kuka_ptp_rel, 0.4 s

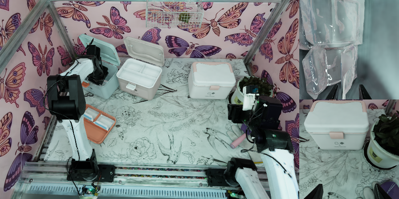R joints -6 34 38 -38 -5 -3, 242 -312 211, 82 0 -57, 1 -100 0, 70. L joints 2 114 89 -41 -1 -63, 474 327 93, 40 3 -92, 84 -42 35, 26. Camera -161 37 842, 56 3 -83, 4 -100 -1

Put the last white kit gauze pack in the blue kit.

R: GRIP(69.7)
L: PTP_REL {A1 1.55, A2 -7.27, A3 1.07, A4 -6.46, A5 3.65, A6 1.29}
L: GRIP(30.2)
